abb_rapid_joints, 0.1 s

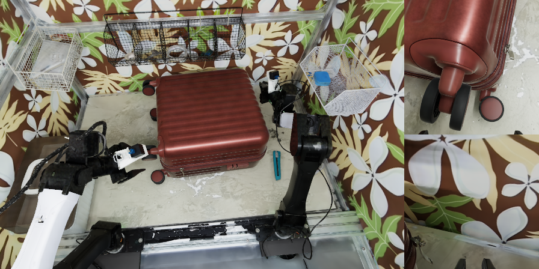R joints -10 123 73 41 -23 -6, 596 -334 160, 96 25 -15, 25 -97 4, 11. L joints -11 52 59 -60 30 59, 207 181 250, 41 -58 -70, -91 -28 -30, 61. Camera -112 -14 888, 53 -3 -85, -7 -100 -2
T_ROB_R: MoveAbsJ [-10.3,122.6,73.2,41.5,-23.0,-5.9], vmax, fine, tool0;
T_ROB_R: g_MoveTo 11.4;
T_ROB_L: MoveAbsJ [-10.9,51.7,59.3,-60.0,30.1,58.7], vmax, fine, tool0;
T_ROB_L: g_MoveTo 60.7;

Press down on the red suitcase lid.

T_ROB_R: MoveAbsJ [-9.4,101.6,71.0,5.0,-21.3,-18.0], vmax, fine, tool0;
T_ROB_R: g_MoveTo 10.5;
T_ROB_L: MoveAbsJ [-29.3,42.5,49.3,-45.8,10.7,23.2], vmax, fine, tool0;
T_ROB_L: g_MoveTo 44.6;
